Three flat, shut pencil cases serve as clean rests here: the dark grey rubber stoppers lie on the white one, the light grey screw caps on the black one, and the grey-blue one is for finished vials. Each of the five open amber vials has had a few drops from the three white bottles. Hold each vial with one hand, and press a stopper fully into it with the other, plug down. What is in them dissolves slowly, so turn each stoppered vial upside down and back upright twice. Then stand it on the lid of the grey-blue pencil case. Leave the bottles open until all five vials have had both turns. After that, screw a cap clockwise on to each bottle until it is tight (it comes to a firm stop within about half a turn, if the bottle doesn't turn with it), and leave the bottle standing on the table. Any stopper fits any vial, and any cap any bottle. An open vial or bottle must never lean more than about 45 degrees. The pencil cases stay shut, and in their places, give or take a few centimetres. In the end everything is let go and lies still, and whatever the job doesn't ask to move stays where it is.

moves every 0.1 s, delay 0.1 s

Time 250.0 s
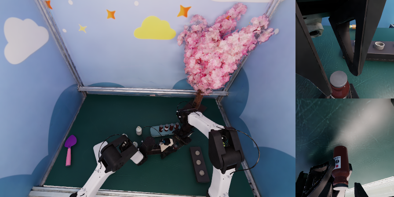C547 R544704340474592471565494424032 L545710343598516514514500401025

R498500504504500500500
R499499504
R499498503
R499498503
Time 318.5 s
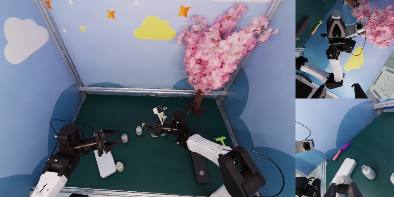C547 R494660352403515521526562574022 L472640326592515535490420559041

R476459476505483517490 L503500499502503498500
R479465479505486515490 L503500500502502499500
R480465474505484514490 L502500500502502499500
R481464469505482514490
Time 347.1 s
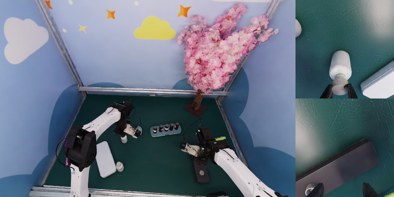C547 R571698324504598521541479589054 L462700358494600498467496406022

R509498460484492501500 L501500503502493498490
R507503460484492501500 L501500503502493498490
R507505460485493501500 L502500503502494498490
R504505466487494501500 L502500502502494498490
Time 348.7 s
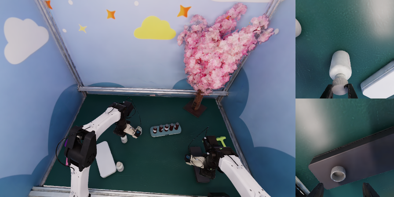C547 R576704310502600505535495594054 L462700359494600498467496406022

R498503490495498501500 L502500503502494498490
R499503490495498501500 L502500503502494498490
R499503490495498501500 L502500503502493498490
R499503491495498501500 L502499503502493498490
R499502493496499501500 L502500503502494498490
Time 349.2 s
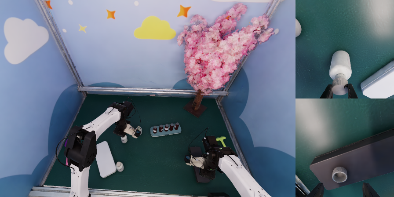C547 R576705309501600502533497594054 L462700359494600498467496406022

R500501495 L502500503502494498490
R500500497 L502500502502494498490
L502500502502493498490
L502500503502493498490
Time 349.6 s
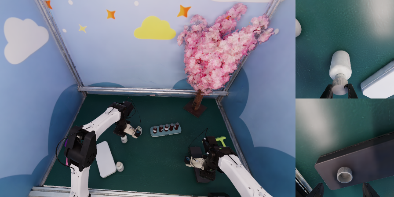C547 R576705307501600500533500594054 L462700359494600498467496406022

L502500503502494498490
L502499503502494498490
L502500503502493498519
L502500503502493498519
L502499503502494498516
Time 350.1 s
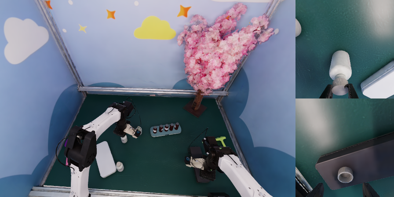C547 R576705307501600500533500594054 L462701359493600498467496406031

L503491503503495497500
L504486503504496496500
L504486502503498497500
L504475502503499497500
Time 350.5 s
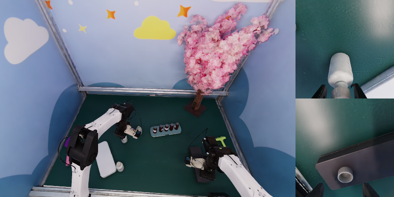C547 R576705307501600500533500594054 L461703359492600497471495404040

L504465501503500497500
L503468501503479497500
L501477497503458498500
L499489494501440498500
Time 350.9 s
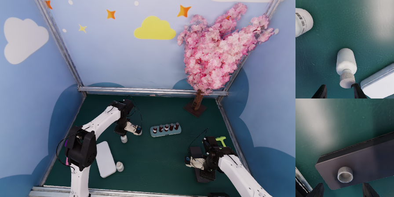C547 R576705307501600500533500594054 L463697361494600501481500402040

L499494494501431498500
L500494495502427498500
L500494496502425498500
L512492506504442496500
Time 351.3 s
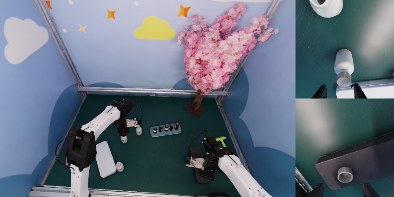C547 R576705307501600500533500594054 L463696360495600500544502410040

L524491515506459494500
L529491521507474494500
L536497522506482493500
L535505520504486494500
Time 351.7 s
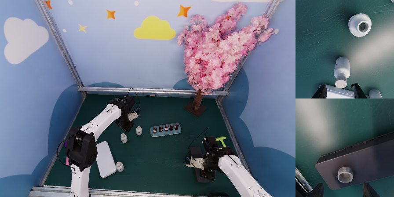C547 R576705307501600500533500594054 L469691364500600507577504436040

L532506520504488494500
L524505516504492495500
L521504514504493496500
L519505513503494496500
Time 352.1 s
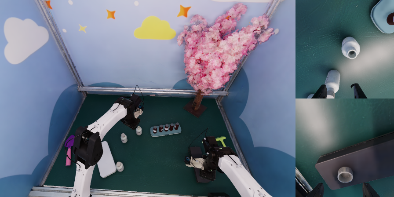C547 R576705307501600500533500594054 L478691369505599512584502446040

L519506513503495497500
L517507512502497497500
L514508510502497498500
L513507510502498498500
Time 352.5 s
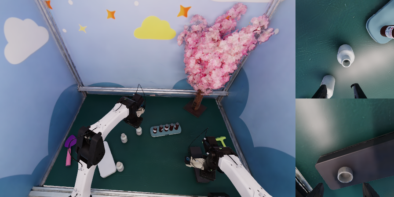C547 R576705307501600500533500594054 L482691371508599514587500451040

L511509509
L510512508
L509515507501500499500
L507513506
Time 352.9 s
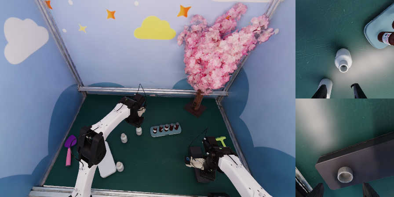C547 R576705307501600500533500594054 L484691372509598516588499452040

L506513505
L504513503
L504513502
L503513501
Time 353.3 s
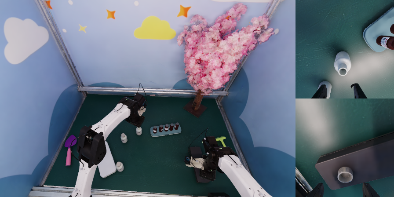C547 R576705307501600500533500594054 L485691373510598517588499453040

L503513501
L503512501
L502508500
L500503500
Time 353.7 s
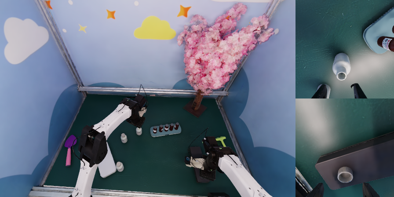C547 R576705307501600500533500594054 L486694373510598516588499453040

hold
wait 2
L499505501
L500509501
L500509501
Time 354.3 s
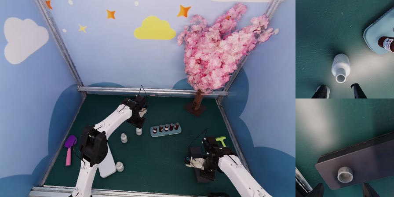C547 R576705307501600500533500594054 L486695373510598515588499452040

L500508503
L501508503
L501509503
L500510502
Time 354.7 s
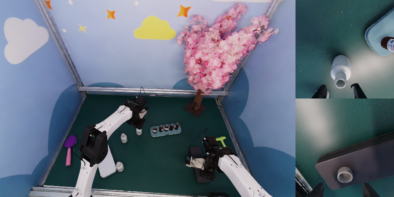C547 R576705307501600500533500594054 L486698373510598515588499452040

L501510503
L500510502
L500508502
L500505502
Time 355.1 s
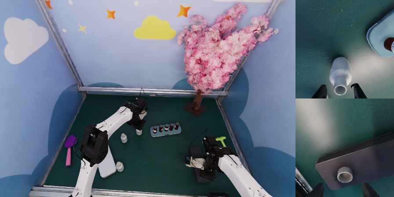C547 R576705307501600500533500594054 L486701373510598515588499452040

L500503502
L500502502
L500502501
L500502501
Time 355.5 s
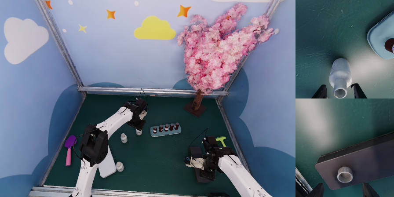C547 R576705307501600500533500594054 L486702373510598516588499452040

L500502501
hold
hold
L500498501
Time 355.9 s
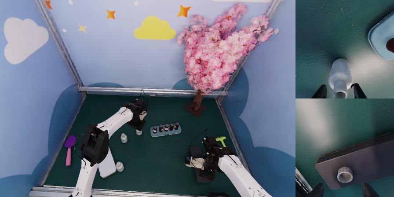C547 R576705307501600500533500594054 L486703373510598515588499452040

L500498501
L500498501
L500497501
L500498501
R500500500500500500484 L500498501501500500460
R500500500500500500484 L500498501501500500460
R500500500500500500491 L500498501501500500482
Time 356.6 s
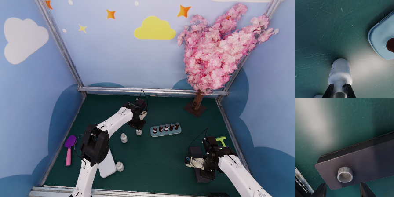C547 R576705307501600500533500594043 L486703373510598515588499452018

L500498500500500500483
L501498500500500500484
L501498500500500500484
R501505501 L500498500
R501509502
R501513501 L500497500501500499490
